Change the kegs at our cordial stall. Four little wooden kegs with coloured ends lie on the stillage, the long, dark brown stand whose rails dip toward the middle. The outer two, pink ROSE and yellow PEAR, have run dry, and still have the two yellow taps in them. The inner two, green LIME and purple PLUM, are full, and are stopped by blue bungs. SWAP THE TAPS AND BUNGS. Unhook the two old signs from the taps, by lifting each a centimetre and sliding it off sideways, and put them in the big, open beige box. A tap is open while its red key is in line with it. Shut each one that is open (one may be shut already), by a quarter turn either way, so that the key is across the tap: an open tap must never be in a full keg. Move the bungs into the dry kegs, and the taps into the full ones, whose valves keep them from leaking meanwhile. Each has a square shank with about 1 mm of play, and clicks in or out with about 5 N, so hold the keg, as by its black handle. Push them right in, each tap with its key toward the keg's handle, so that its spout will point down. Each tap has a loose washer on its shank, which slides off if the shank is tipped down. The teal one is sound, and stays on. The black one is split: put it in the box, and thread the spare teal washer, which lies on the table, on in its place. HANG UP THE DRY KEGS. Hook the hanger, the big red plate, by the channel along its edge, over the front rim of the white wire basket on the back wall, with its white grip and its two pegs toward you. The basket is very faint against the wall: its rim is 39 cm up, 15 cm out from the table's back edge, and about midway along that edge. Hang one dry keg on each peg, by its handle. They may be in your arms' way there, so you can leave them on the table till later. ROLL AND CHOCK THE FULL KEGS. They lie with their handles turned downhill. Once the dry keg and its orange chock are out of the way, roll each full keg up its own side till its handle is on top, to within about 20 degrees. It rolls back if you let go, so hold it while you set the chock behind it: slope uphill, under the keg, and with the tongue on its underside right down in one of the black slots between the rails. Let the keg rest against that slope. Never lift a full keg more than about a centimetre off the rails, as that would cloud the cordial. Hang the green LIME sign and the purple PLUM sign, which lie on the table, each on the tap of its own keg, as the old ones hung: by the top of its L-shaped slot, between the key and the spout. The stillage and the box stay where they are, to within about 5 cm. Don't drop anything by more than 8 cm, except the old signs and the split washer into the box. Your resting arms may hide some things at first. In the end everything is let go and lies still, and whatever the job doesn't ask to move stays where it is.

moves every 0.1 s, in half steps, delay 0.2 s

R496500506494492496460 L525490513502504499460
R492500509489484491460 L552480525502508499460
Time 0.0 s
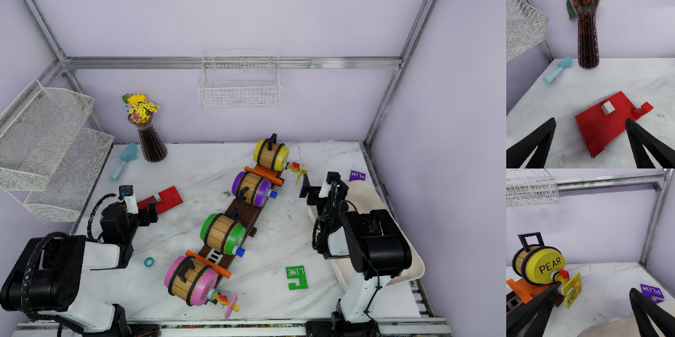C550 R560682392501498600600506499095 L407699380494535593600503505096

R485496513484476489460 L575472536504512499464
R490486514491480490472 L555472533504508499484
R485486518488478489482 L548478531503506497491
R480496517485474486495 L552484531501506497500
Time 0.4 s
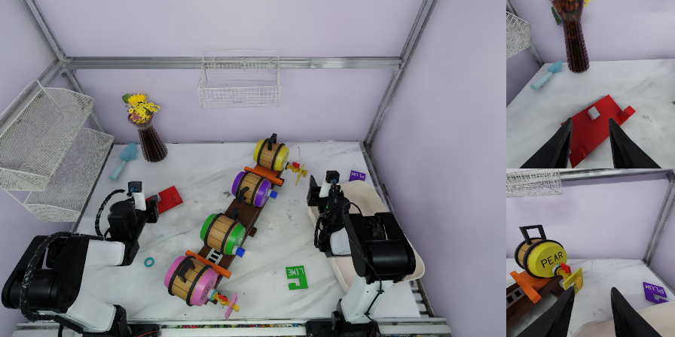C550 R559683392495504600600504505040 L416696383501533594600503498045

R481494519482472485500 L571478538501510497500
R485490513487478487500 L554482531501506497500
R483494512486476488500 L552480531501504497500
R482498510484474489500 L555484533499504498500
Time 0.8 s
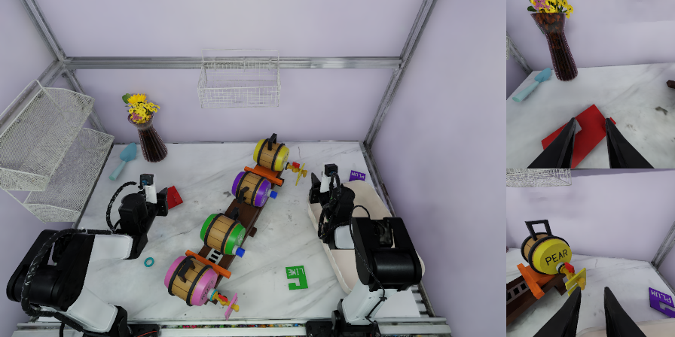C550 R557683395485512598599499515029 L425692388507531595600502492040

R483492514483472487500 L571478538499508498500
R487488511488476489500 L554482531499506498500
R484488509487474487500 L552484529499506498500
R484492508486474488500 L554486531499506498500
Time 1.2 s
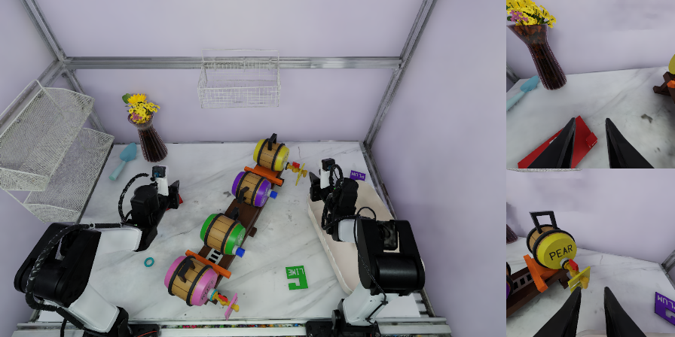C550 R556683397476522595597496526029 L436688392512529595599501487040

R485490511483472487500 L571480538501510497500
R486488509488476489500 L556484530502508499500
R485492507486476488500 L556482530502508499500
R485498505484474489500 L561484531500508500500
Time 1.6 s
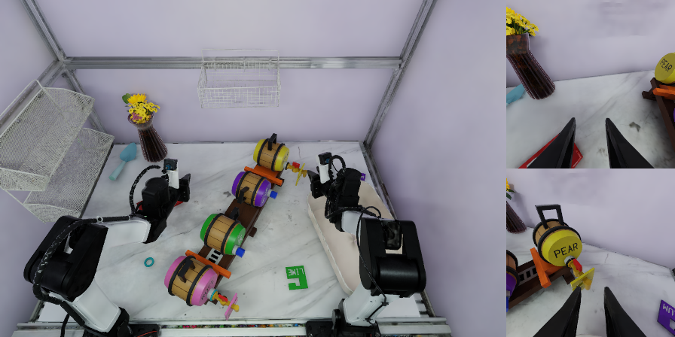C550 R554683399467530590593493536029 L445684397518528594598500481040

R485496507481472487500 L576476538502510499500
R489500506484476490500 L560482529500508500500
R489512504480476490500 L558484529500508500500
R486520502477474488500 L561486531500508500500
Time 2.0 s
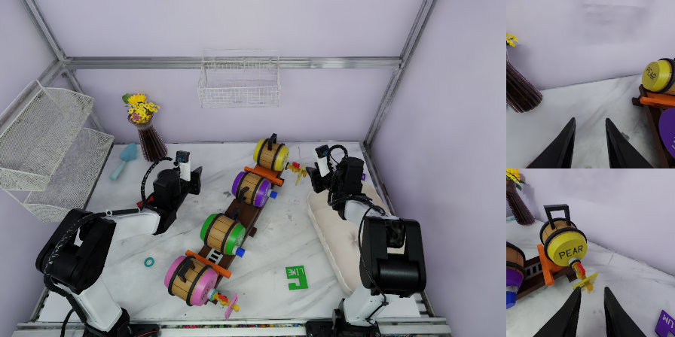C550 R553680401460537584588490547029 L455680402524525594597500475040

R485514507477470487500 L576482538500510500500
R488508502482476491500 L562486528500508500500
R489510499480476492500 L559486527500508500500
R488516496478474490500 L562486530500510500500
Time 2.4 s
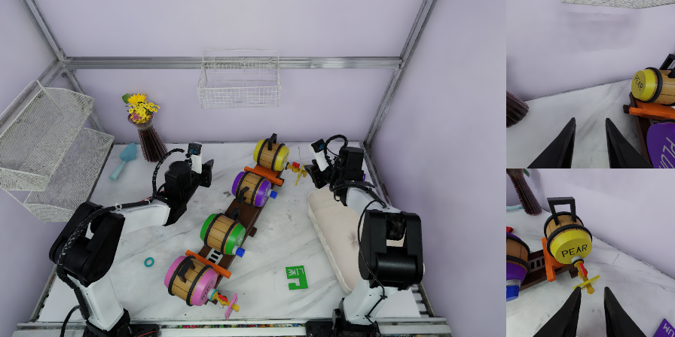C550 R551680403454546576582489557029 L465677407529523593595500470040

R487512504475472489500 L578482538500512500500
R489508499481478494500 L563488526500510500500
R489510493481478494500 L565488525500512500500
R486514490479476492500 L568490526498512501500
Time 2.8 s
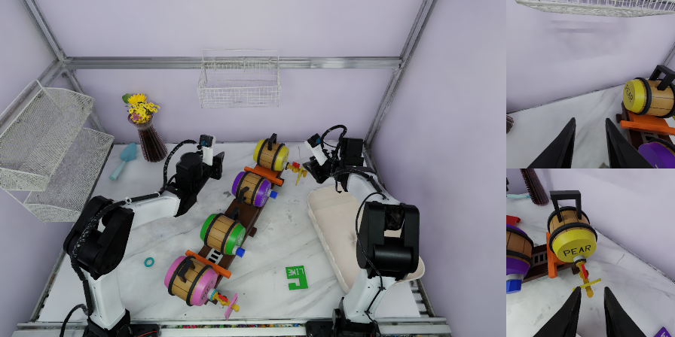C550 R550680405450555567575489566029 L475673412533521592594500466040

R486510496479474492500 L581484535500516500500
R485508494482478495500 L569490524500514500500
R486510488482480497500 L561494518498514501500
R485512486482480497500 L554500516499512503500
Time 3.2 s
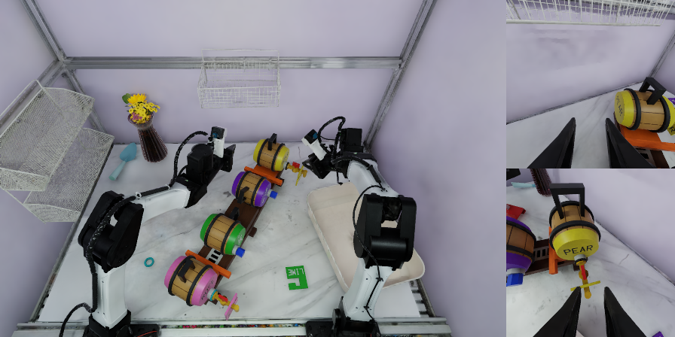C550 R549680407447563557567490573029 L486668418539518590592499460040

R485508492484482497500 L553496521499510503500
R485506492487484498500 L551498515499510503500
R486506490487486500500 L545500510499510503500
R486506490488486502500 L539504508499508503500
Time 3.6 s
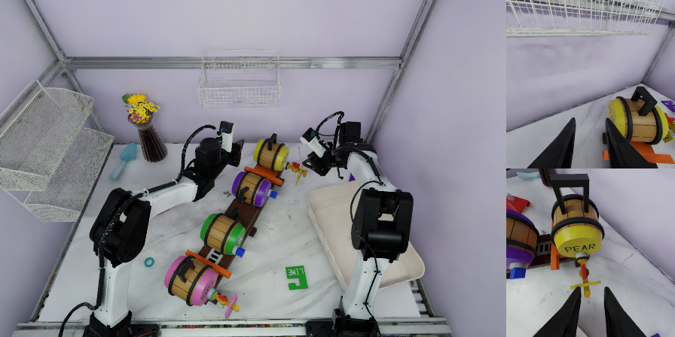C550 R549681407446567551563491577029 L491666421542518589590499457040

R486506490490488501500 L532506508499508503500
R486504490490490503500 L527508506499506503500
R483502493487484500500 L521508501499506503500
R480500502482478497500 L517506501
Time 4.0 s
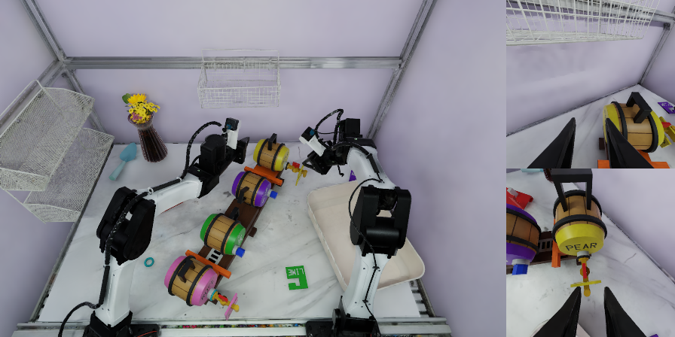C550 R549681407446570547560493580028 L495665422544517588589499455040

R478502503479474494500 L516506499
R474510492475472494500 L515504501
R479516475475478495500 L515504501
R484518470480486498500 L513504500
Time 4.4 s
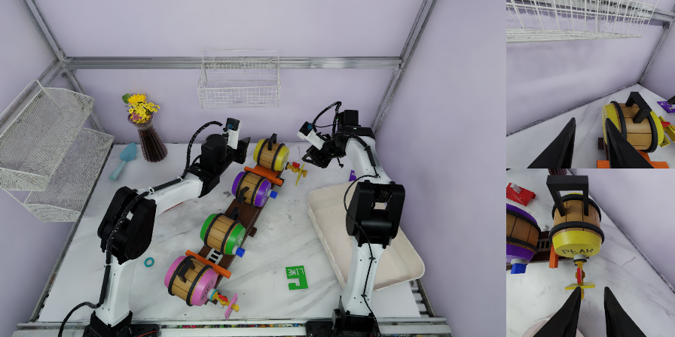C550 R549679412445573541553493584028 L496666422545518588589499455040

R489518466484492501500 L508506499
R490512476488494502500 L504504499
R492510482490496501500
R491508484492496501500
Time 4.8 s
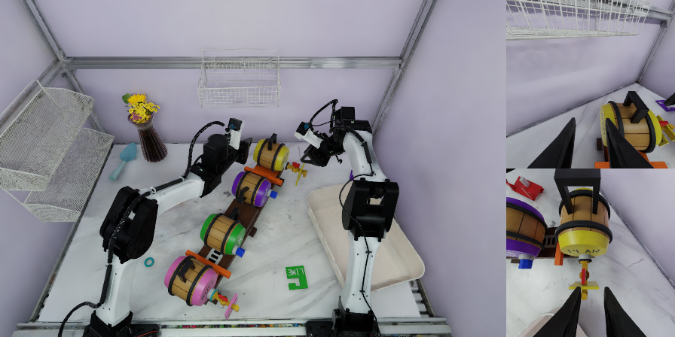C550 R547680410444576533548497588028 L498666422546518587588499453040

R492506490494498502500
R492504494
R495504497
hold
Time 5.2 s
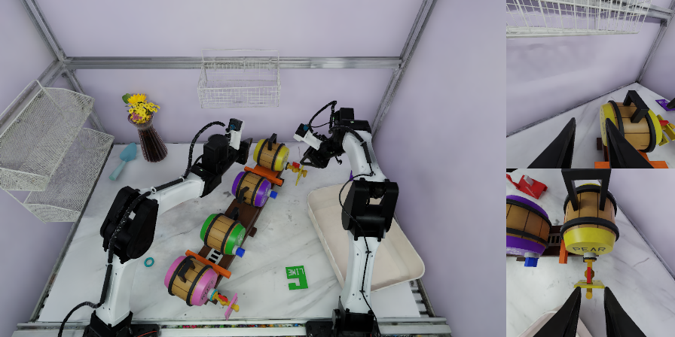C550 R547681408444577530547500588028 L498667422546519587588499453040

hold
hold
hold
hold
hold
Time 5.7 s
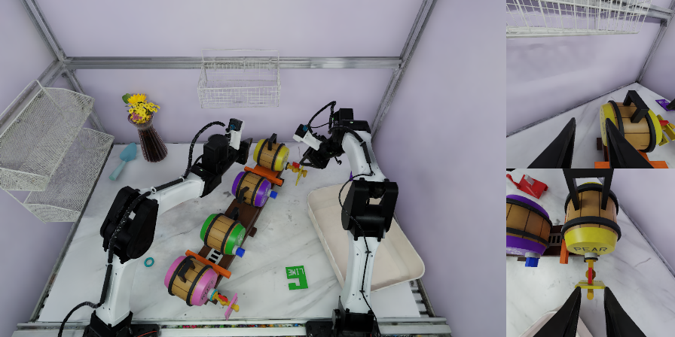C550 R546681408444577529547501588028 L498667422546519587588499453040

R499496503
R499496503
R489506506
R482516508
R478522509
R485514507
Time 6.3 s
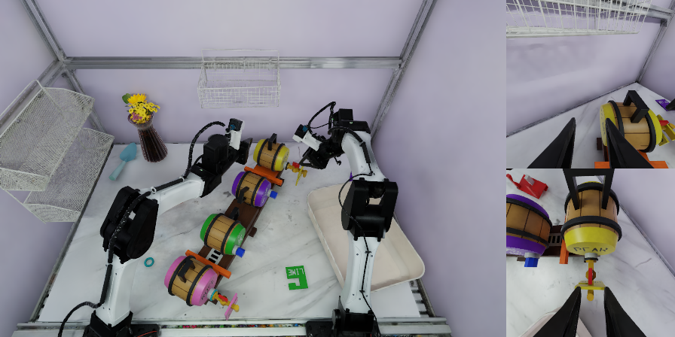C550 R546682408444577529547501588028 L498667422546519587588499453040

R490510509
R495512510502502499500
R492514509
R490516508
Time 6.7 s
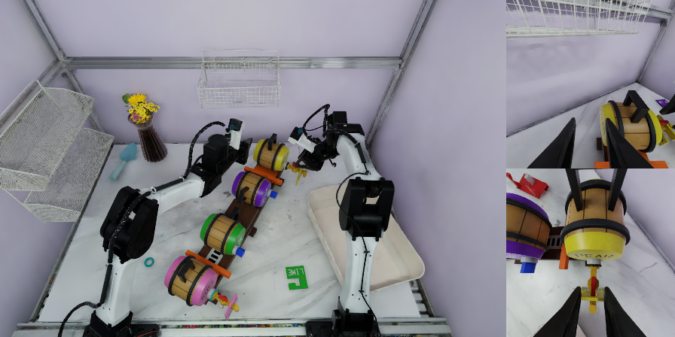C550 R542685409443577529546501589028 L498667422546519587588499453040

R490516508
R494516508
R499512509
R502510508
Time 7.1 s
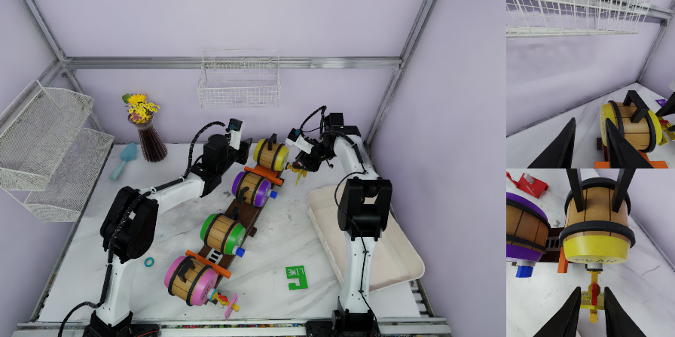C550 R540687409442577529545500589028 L498667422546519587588499453040

R504510505
R505510503
R505508503
R505508503
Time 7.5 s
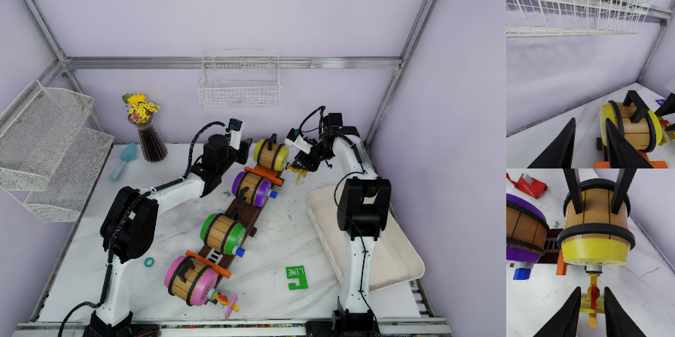C550 R540687410442576529545500589028 L498667422546519587588499453040

R505506503
R505506503
R505502503
hold
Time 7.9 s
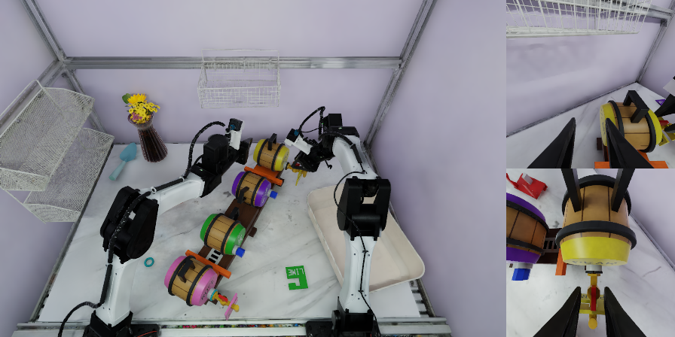C550 R540688410442576529546501589028 L498667422546519587588499453040

hold
R503500501501500497472
R501498502500500500472
R500498500500500500490
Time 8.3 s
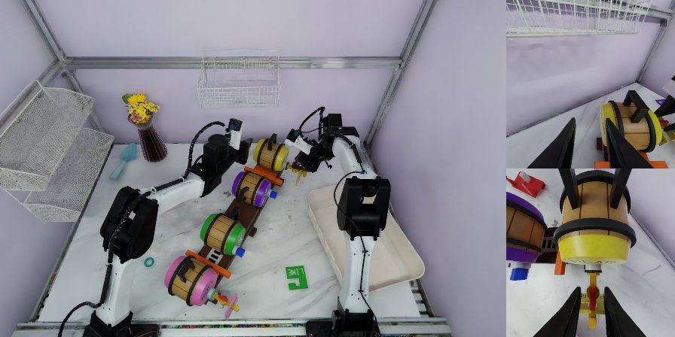C550 R540688410443577529546500589010 L498667422546519587588499453040

R500498500500500500496
R500498500500500500495
R500498500500500500495
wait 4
R501498502500512500496
R501498502500526500496
R501498502502538499496
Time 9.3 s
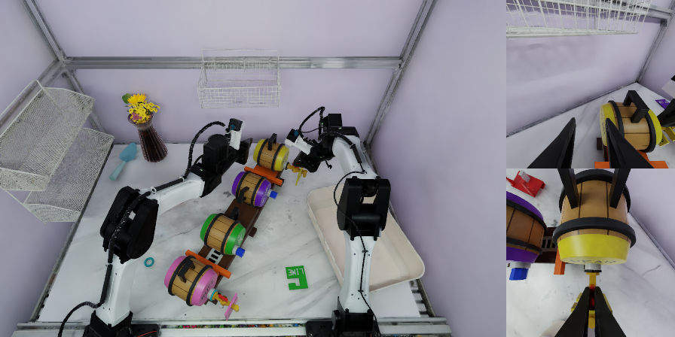C550 R540688410444577529547501588005 L498667422546519587588499453040

R500496500502544499496
R501496502501548497496
R504496505501550497496
R504496507501550497496
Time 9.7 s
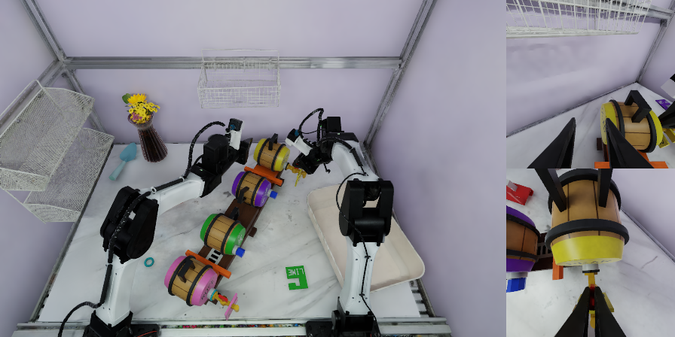C550 R540688409448577538560501580005 L498667422546519587588499453040

R506498506503550497496
R506498506504552499496
R506498504504552499496
R506498504502552499496
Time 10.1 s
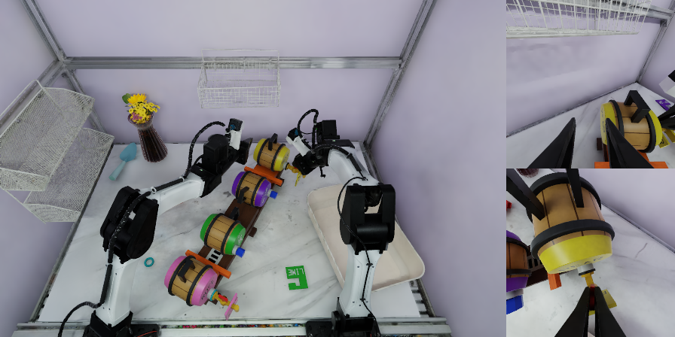C550 R541688410461577550579501562005 L498667422546518587588499453040

R505498503502550499496
R504500501502550499496
R504500499502550499496
R504500499502550499496
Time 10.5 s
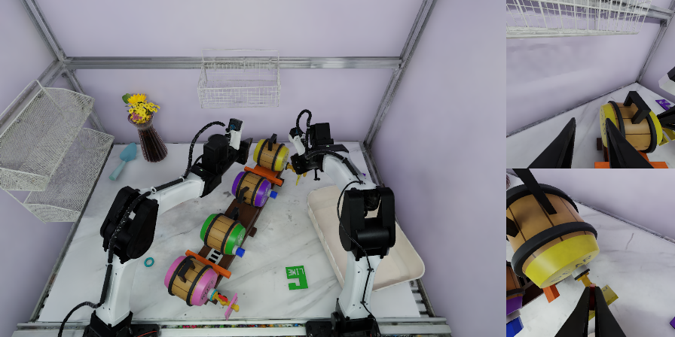C550 R541688411474578557591500541005 L498667422546518587588499453040

R505500496502550499496
R505500496504550499495
R504500494504548499495
R504502494504548499495
